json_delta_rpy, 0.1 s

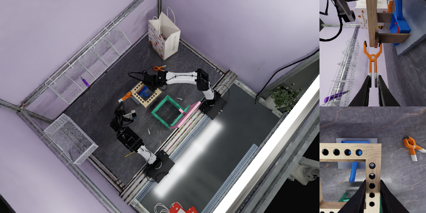R 381 -75 128, 34 -1 -94, -5 -100 0, 28. L 451 161 115, 58 -82 0, -1 0 -100, 17. Camera -11 290 1498, 18 -20 -96, -74 -67 0

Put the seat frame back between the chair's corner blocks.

{"right": {"grip": 0.00}, "left": {"position": {"x": 0.3, "y": 7.1, "z": 0.0}, "grip": 0.00}}
